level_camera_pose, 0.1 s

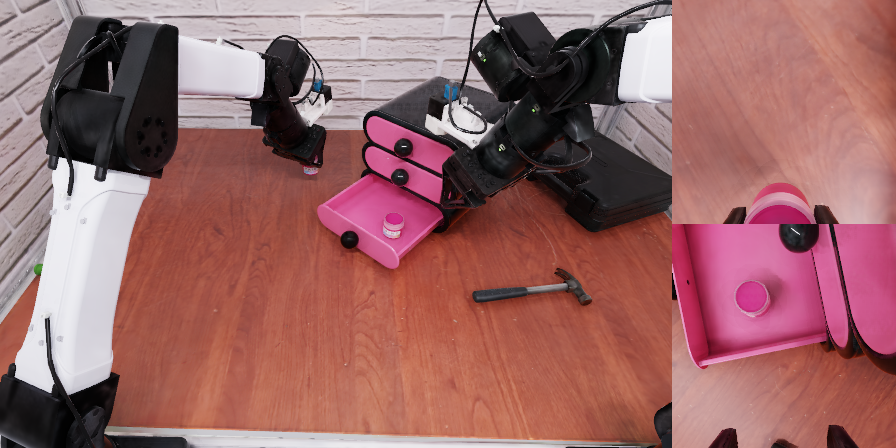R 171 350 439, -25 90 36, 82 -1 58, 44. L -55 438 658, 27 86 43, 85 0 -53, 32. Camera 502, -1 68 73, 100 1 0
R543588360475590536582499558044 L486610415527586543585500447032

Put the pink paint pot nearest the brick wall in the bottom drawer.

R543588360475590536581499558044 L488599405528585545584501445021
